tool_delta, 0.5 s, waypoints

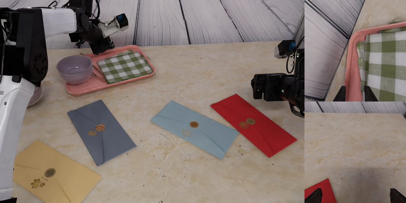R 331 431 558, 0 48 88, 100 -3 2, 88. L -153 432 790, 34 66 67, 42 53 -74, 23. Camera 516, 0 67 74, 100 1 0

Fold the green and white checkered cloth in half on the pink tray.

L485521550492500505499
